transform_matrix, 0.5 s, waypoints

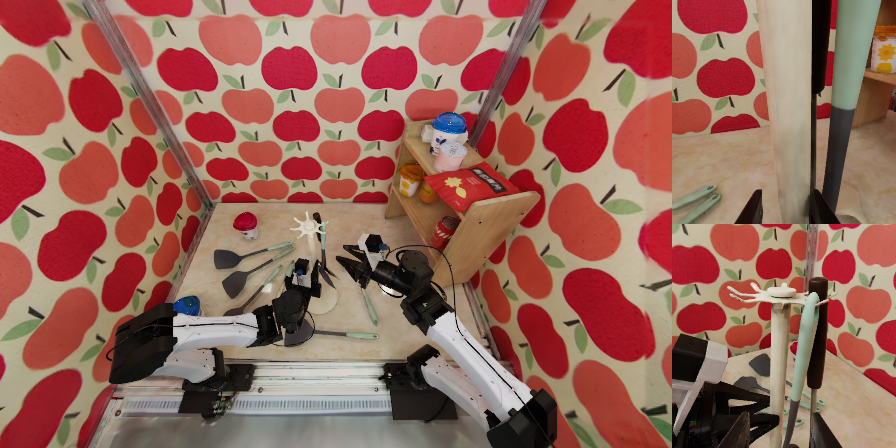R 232 -74 346, 49 87 -1, 87 -49 -1, 35. L 263 21 247, 97 -22 -4, -23 -97 -3, 29. Camera -129 -48 903, 64 -1 -77, -1 -100 0
right matrix: 0.009 0.869 0.494 0.232 0.003 -0.494 0.869 -0.074 1.000 -0.006 -0.007 0.346; gripper: 0.035
left matrix: 0.028 -0.226 0.974 0.263 -0.042 -0.973 -0.225 0.021 0.999 -0.034 -0.037 0.247; gripper: 0.029

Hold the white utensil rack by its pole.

right matrix: 0.009 0.869 0.494 0.232 0.003 -0.494 0.869 -0.074 1.000 -0.006 -0.008 0.346; gripper: 0.036
left matrix: 0.014 -0.253 0.967 0.275 0.027 -0.967 -0.254 0.013 1.000 0.030 -0.007 0.261; gripper: 0.028
